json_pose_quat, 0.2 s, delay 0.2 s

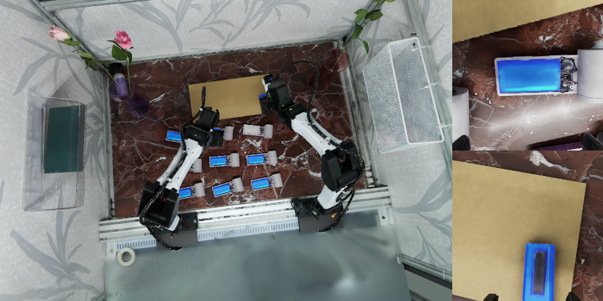R 470 -143 86, 55 15 -82, 23 -97 -2, 52. L 335 121 86, 20 -9 -97, -21 -98 5, 86. Camera 108 72 1103, 16 -2 -99, -11 -99 0
{"right": {"position": [0.470, -0.143, 0.086], "rotation": [0.044, -0.948, -0.110, -0.297], "gripper": 0.052}, "left": {"position": [0.335, 0.121, 0.086], "rotation": [0.037, 0.988, -0.102, 0.106], "gripper": 0.086}}

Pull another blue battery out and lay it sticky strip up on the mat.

{"right": {"position": [0.434, -0.106, 0.101], "rotation": [0.144, -0.896, -0.253, -0.336], "gripper": 0.061}, "left": {"position": [0.334, 0.116, 0.077], "rotation": [0.017, 0.992, -0.088, 0.084]}}
